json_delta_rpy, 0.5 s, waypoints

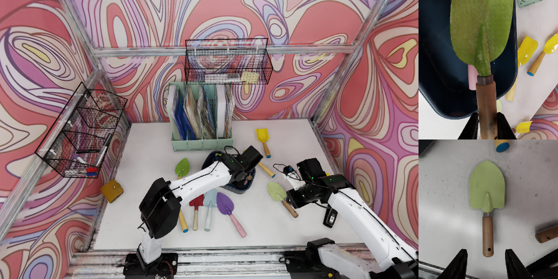R 204 -262 110, 24 7 -97, 38 -93 3, 43. L 308 -63 134, 44 -25 -86, 68 -54 50, 19. Camera -102 69 872, 63 1 -78, -1 -100 -2

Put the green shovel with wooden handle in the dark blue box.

{"right": {"position": {"x": -7.6, "y": 0.5, "z": -20.2}, "rotation": {"roll": 0.5, "pitch": 0.8, "yaw": 0.5}, "grip": 0.46}, "left": {"position": {"x": 0.0, "y": -5.1, "z": -2.3}, "rotation": {"roll": 2.3, "pitch": 0.3, "yaw": 5.6}, "grip": 0.06}}
